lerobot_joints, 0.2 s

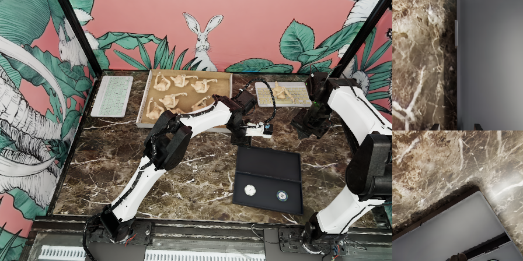R joints 2 100 83 -73 0 43, 320 -294 131, 0 0 -100, -67 -74 0, 0. L joints -43 141 117 -48 23 50, 339 -129 35, -8 -50 -86, -99 14 1, 27. Camera -119 46 831, 54 3 -84, 5 -100 -1
{"right_j1.pos": 2.4, "right_j2.pos": 99.9, "right_j3.pos": 82.9, "right_j4.pos": -72.6, "right_j5.pos": 0.0, "right_j6.pos": 43.3, "right_grip.pos": 0, "left_j1.pos": -43.4, "left_j2.pos": 140.9, "left_j3.pos": 117.3, "left_j4.pos": -47.8, "left_j5.pos": 23.1, "left_j6.pos": 50.1, "left_grip.pos": 30}

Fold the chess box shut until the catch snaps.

{"right_j1.pos": 2.4, "right_j2.pos": 99.9, "right_j3.pos": 82.9, "right_j4.pos": -72.6, "right_j5.pos": 0.0, "right_j6.pos": 43.3, "right_grip.pos": 0, "left_j1.pos": -44.3, "left_j2.pos": 142.5, "left_j3.pos": 116.9, "left_j4.pos": -45.1, "left_j5.pos": 22.5, "left_j6.pos": 48.3, "left_grip.pos": 29}
